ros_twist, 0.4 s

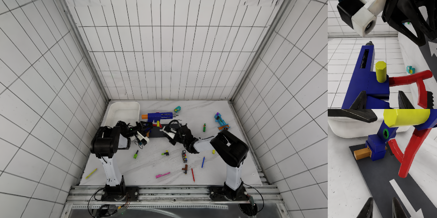R 349 45 76, 53 74 -42, 85 -48 23, 23. L 366 146 149, 35 -94 1, 1 0 -100, 35. Camera -120 61 893, 65 0 -76, 0 -100 0

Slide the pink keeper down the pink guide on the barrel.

right_twist: {linear: {x: -0.107, y: -0.009, z: 0.031}, angular: {x: -0.41, y: 0.16, z: 0.27}}
right_gripper: {position: 0.023}
left_twist: {linear: {x: 0.000, y: 0.000, z: 0.000}, angular: {x: 0.00, y: 0.00, z: 0.00}}
left_gripper: {position: 0.035}
